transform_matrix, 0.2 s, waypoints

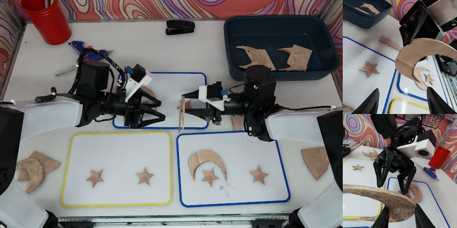R 310 -40 137, 11 98 -15, 96 -7 26, 36. L 306 37 106, 1 -95 -32, -87 -16 47, 67. Camera -11 -3 718, 45 0 -89, -1 -100 -1
right matrix: -0.245 0.963 0.113 0.310 0.177 -0.070 0.982 -0.040 0.953 0.260 -0.153 0.137; gripper: 0.036
left matrix: 0.497 -0.868 0.006 0.306 -0.274 -0.163 -0.948 0.037 0.824 0.469 -0.319 0.106; gripper: 0.067

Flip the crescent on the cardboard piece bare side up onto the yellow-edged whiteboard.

right matrix: -0.282 0.955 0.091 0.310 0.066 -0.076 0.995 -0.022 0.957 0.287 -0.041 0.149; gripper: 0.027
left matrix: 0.450 -0.893 -0.009 0.306 -0.200 -0.091 -0.976 0.031 0.870 0.441 -0.219 0.116; gripper: 0.068
